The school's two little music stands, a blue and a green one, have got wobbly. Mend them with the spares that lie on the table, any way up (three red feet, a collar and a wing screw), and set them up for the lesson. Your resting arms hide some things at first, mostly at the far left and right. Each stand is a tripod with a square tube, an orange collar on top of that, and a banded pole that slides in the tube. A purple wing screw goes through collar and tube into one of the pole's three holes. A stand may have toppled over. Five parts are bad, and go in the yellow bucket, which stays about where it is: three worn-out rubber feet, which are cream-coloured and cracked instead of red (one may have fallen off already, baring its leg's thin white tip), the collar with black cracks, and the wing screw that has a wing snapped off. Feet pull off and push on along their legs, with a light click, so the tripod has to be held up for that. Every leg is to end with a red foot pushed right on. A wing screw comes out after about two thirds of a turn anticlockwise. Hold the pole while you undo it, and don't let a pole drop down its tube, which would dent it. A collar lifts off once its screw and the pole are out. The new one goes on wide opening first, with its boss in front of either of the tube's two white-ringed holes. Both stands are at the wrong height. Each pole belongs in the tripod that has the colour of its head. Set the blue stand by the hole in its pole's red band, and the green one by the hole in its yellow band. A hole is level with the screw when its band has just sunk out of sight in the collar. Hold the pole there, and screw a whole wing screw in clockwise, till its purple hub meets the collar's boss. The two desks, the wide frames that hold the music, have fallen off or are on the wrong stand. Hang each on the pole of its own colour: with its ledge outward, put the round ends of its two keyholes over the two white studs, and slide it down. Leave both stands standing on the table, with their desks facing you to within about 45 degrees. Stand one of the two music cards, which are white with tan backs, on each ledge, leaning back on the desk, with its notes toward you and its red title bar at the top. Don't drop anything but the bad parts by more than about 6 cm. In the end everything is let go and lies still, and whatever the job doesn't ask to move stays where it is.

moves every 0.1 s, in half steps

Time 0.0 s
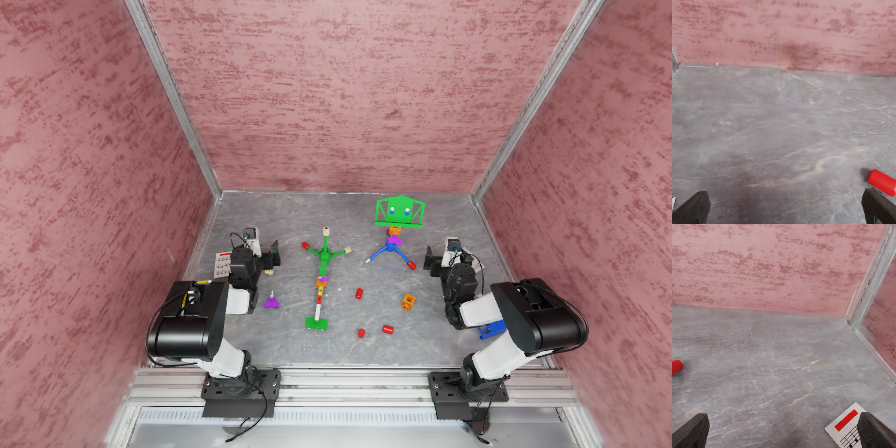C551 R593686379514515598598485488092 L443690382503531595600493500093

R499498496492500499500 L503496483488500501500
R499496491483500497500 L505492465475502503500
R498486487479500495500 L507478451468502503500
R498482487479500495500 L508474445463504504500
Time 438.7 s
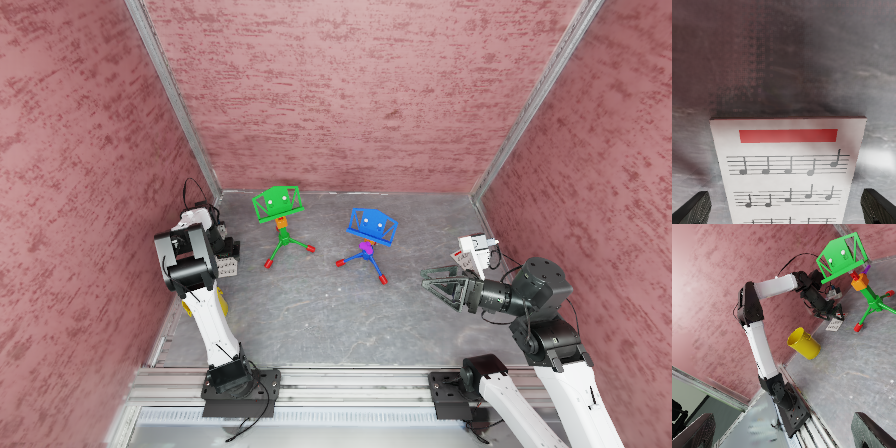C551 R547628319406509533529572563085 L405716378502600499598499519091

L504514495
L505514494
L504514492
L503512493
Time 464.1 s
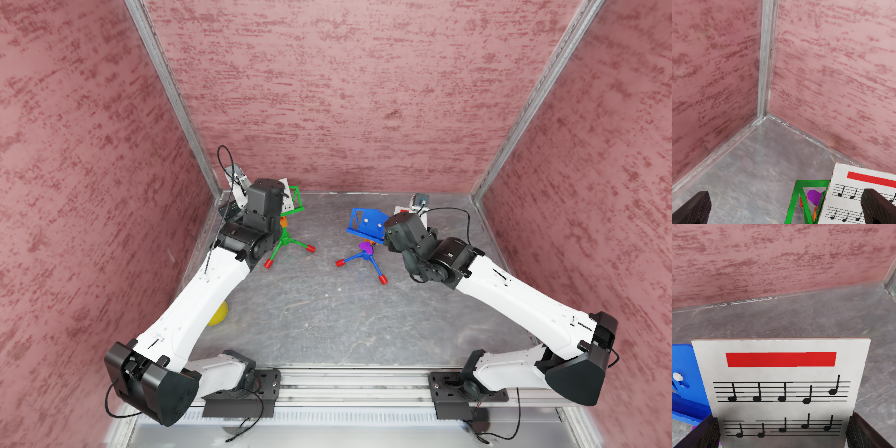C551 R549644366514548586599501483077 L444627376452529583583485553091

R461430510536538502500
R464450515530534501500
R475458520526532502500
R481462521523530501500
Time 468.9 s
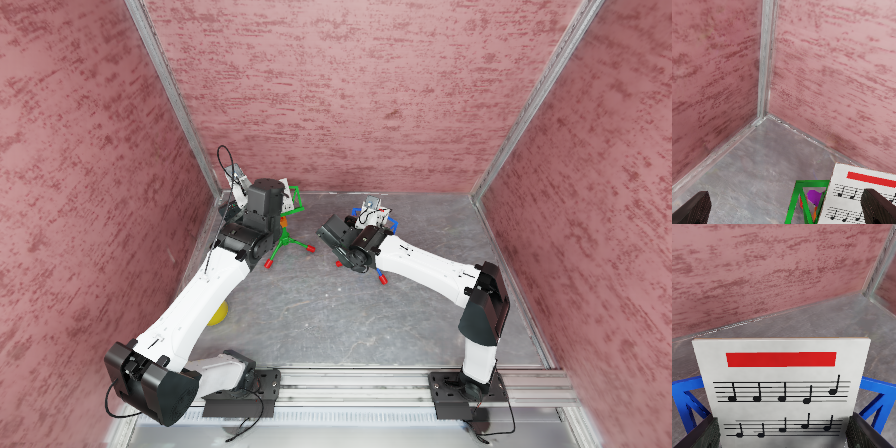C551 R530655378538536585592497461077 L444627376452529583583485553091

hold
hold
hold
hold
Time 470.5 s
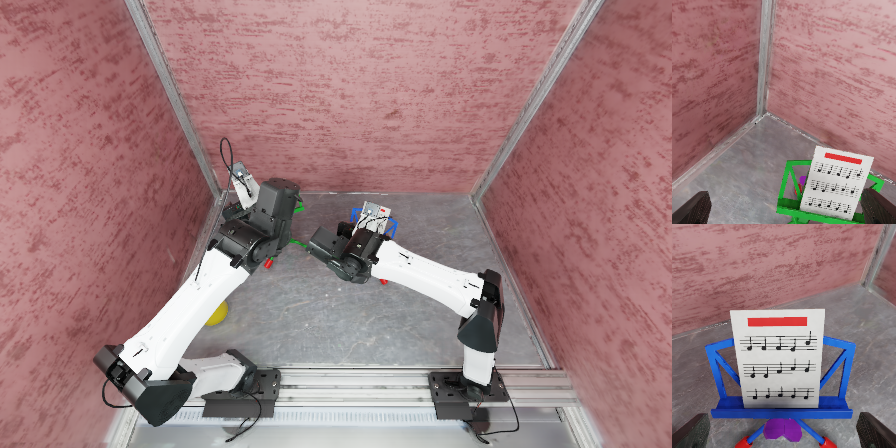C551 R526648365535539585592502461092 L450618367453529583583485553091

R489504488502502489500 L494498487
R489502488503502490500 L495498489
R488502489505502489500 L496496491
R488504494504502488500 L497498495
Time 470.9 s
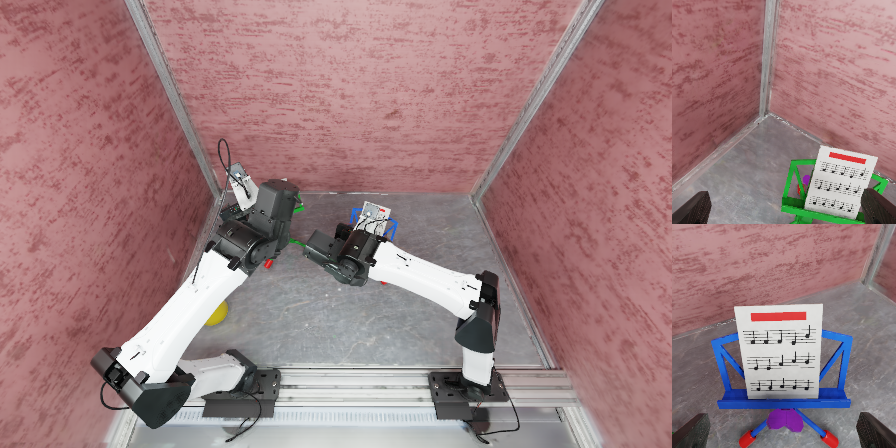C551 R525647363535539585592503461092 L449618365452529583583485554091

R492508499504502488500
R497508502504502488500
R497508502502502486500
R497508502502500486500
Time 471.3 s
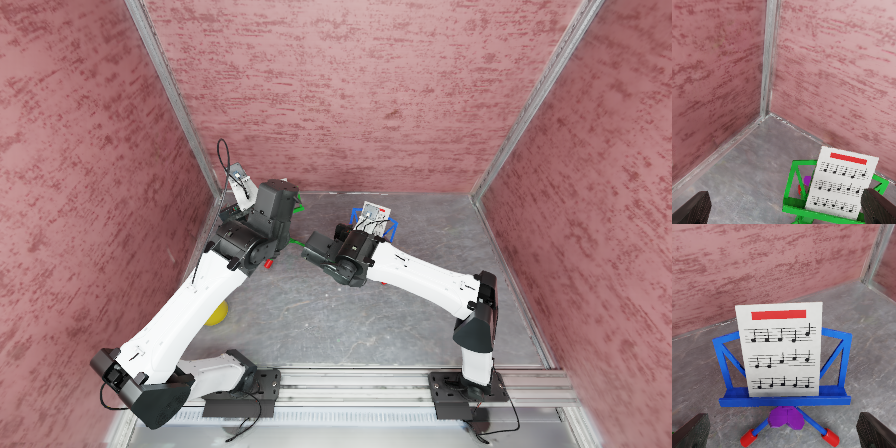C551 R524647363536539585592503460092 L449618365451529583583485554091

R495508503502500486500
R495506503502500489500
R497504502501500492500
hold
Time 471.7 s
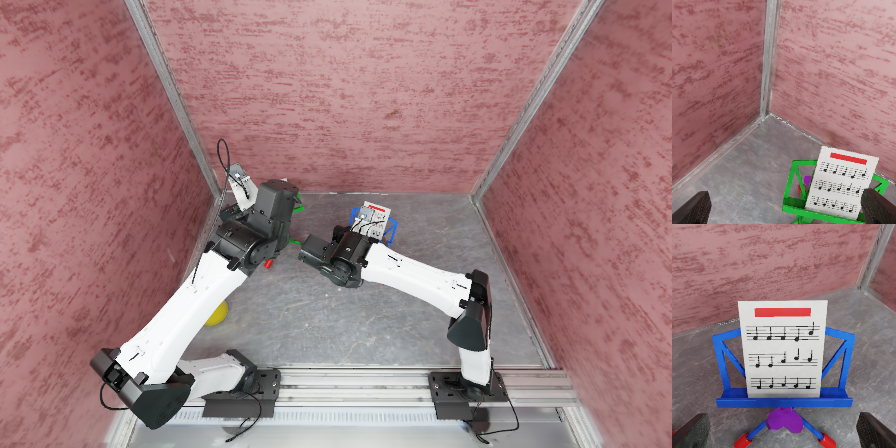C551 R524648363538536585592499460092 L449618365451529583583485554091

R500496500
hold
hold
hold
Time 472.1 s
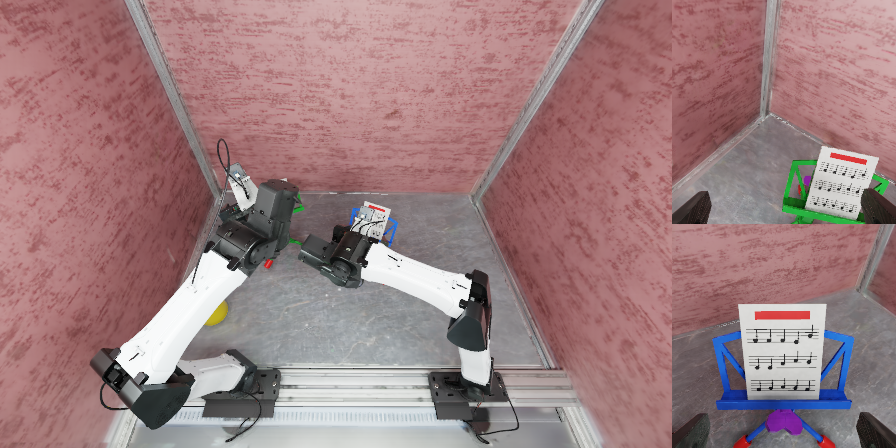C551 R524648363538536585592499460092 L449618365451529583583485554091

hold
hold
hold
hold
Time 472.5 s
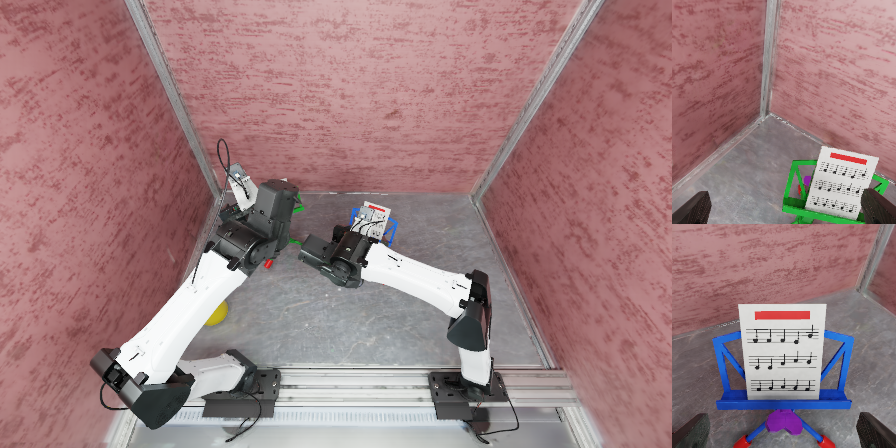C551 R524648363538536585592499460092 L449618365451529583583485554091

hold
hold
hold
hold
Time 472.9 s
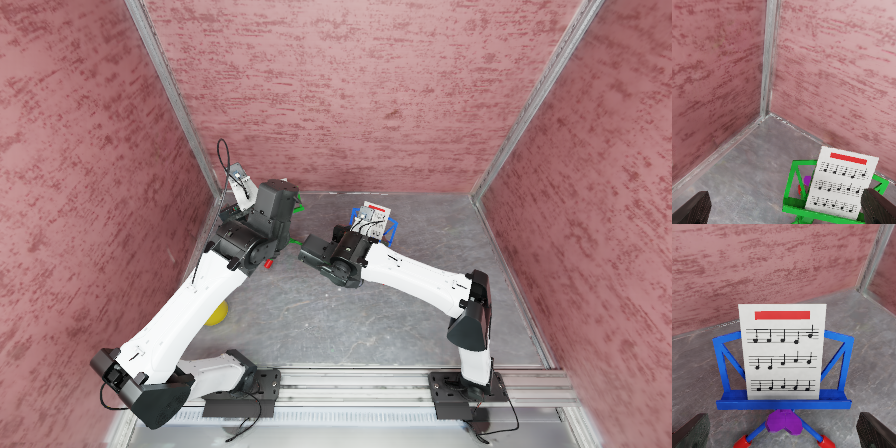C551 R524648363538536585592499460092 L449618365451529583583485554091

hold
hold
hold
hold
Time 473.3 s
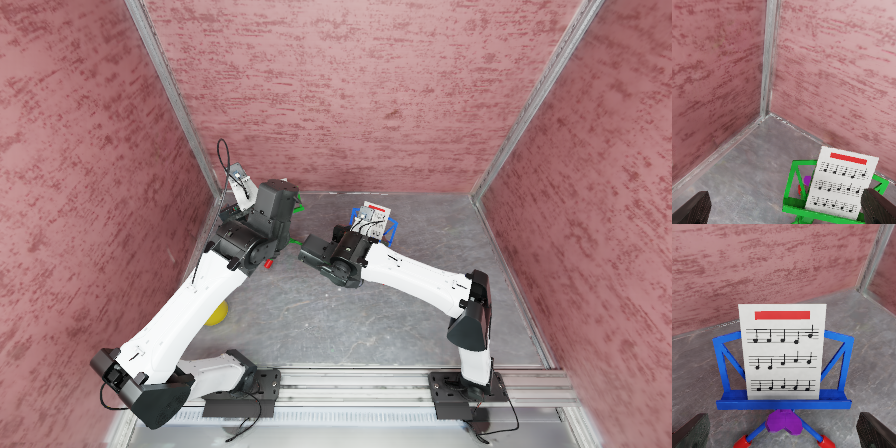C551 R524648363538536585592499460092 L449618365451529583583485554091

done
